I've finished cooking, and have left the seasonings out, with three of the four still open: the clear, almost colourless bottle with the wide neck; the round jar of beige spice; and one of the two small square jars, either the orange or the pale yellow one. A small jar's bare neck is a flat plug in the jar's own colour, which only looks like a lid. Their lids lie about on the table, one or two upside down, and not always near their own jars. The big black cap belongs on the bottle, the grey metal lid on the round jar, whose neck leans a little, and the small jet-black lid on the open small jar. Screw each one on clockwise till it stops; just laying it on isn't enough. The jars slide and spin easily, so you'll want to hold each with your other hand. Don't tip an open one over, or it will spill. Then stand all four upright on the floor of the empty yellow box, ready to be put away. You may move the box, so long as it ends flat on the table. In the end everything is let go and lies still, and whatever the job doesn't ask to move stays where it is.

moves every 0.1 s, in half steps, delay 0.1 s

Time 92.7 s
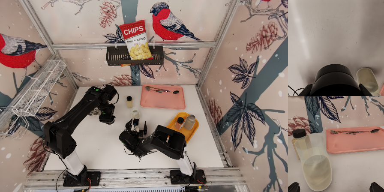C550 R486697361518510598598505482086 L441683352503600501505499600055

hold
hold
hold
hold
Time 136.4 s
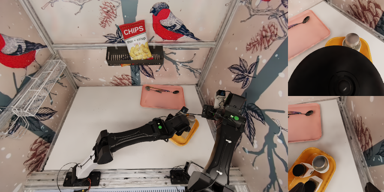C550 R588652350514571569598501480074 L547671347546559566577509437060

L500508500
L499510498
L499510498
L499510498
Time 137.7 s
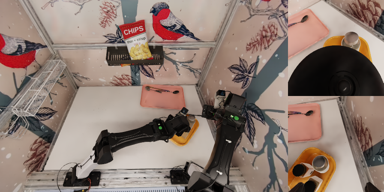C550 R588652350514571569598501480074 L547679346545562565577510437060

L500550493502498493490
L511520494506500485490
L516502498508500481490
L518498501508500481490
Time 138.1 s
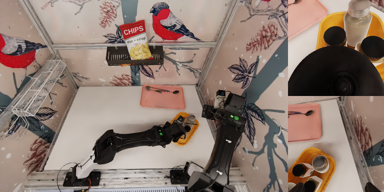C550 R588652350514571569598501480074 L545695345542565563576512437060

L517502500507500482490
L517506500506500485490
L517514500506500488490
L517520500506500491490
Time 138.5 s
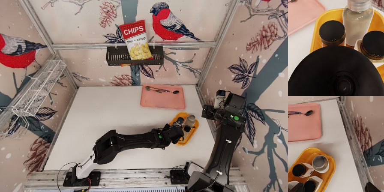C550 R588652350514571569598501480074 L545699346545562564577510437060

L516530498504498492490
L513534498
L510530497
L509514498
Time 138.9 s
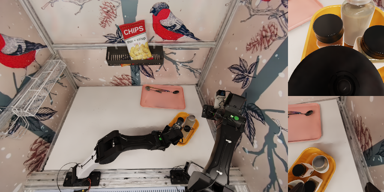C550 R588652350514571569598501480074 L547704346547560565577508437060

L505510496
L502510496
L499510496
L499510496
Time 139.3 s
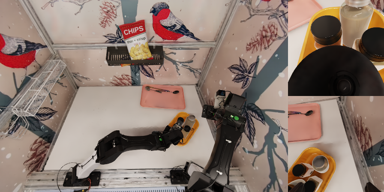C550 R588652350514571569598501480074 L548703346548559565577507437060

L499510496
L499510496501500504514
L499510496500500503514
L498508497500500503526
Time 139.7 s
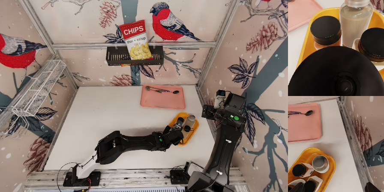C550 R588652350514571569598501480074 L549703346548558566578507437072

L493512498499500506515
L483486490498500507508
L474456479498500507500
L456416468498500507500
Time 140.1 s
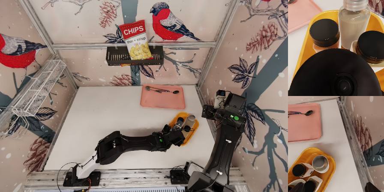C550 R588652350514571569598501480074 L548703345547558566578508438086

L441374462
L421342464499506498500
L436374478
L424396482496508501500
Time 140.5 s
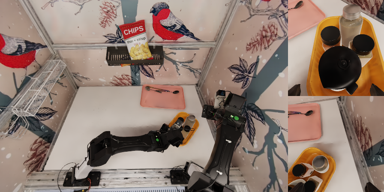C550 R588652350514571569598501480074 L541684340549557566577506437086

L411424482491518504500
L382432476488526507500
L391430485490526503500
L418432491493522498500
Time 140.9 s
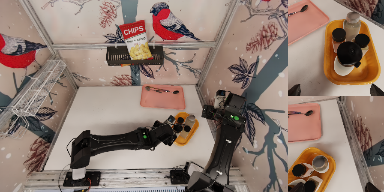C550 R588652350514571569598501480074 L527674337553560560573504432086

L449454488494520499500
L461486484495518506500
L463496488495516506500
L463488490496512505500
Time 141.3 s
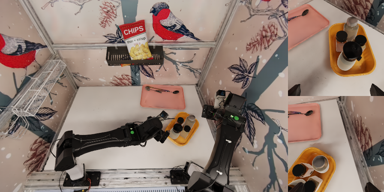C550 R588652350514571569598501480074 L522670336558560556569501427086

L462478493497510502500
L467470492497510500500
L465474494498510501500
L466478495498510501500
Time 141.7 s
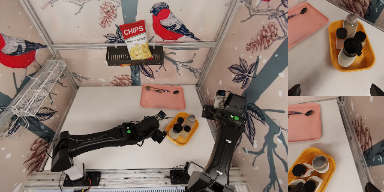C550 R588652350514571569598501480074 L519668336559560554567500426086

L471484494497508502500
L476486495497508502500
L481488494500506503500
L481488494500506503500
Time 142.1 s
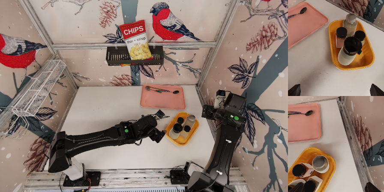C550 R588652350514571569598501480074 L518668336560560552566500425086

L482486496
L480486497
L483486498
L489492498
